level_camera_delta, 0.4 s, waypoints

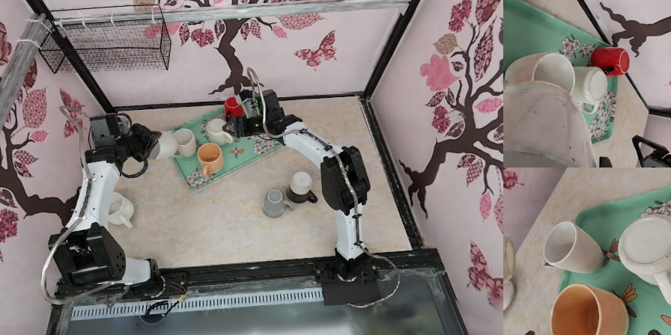R -81 764 593, -81 51 31, 59 60 55, 64. L -317 714 522, 35 59 72, 49 -78 40, 8. Camera 956, -2 87 49, 100 2 0

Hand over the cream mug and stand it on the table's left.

R506545517515486462480 L443547500472515542492
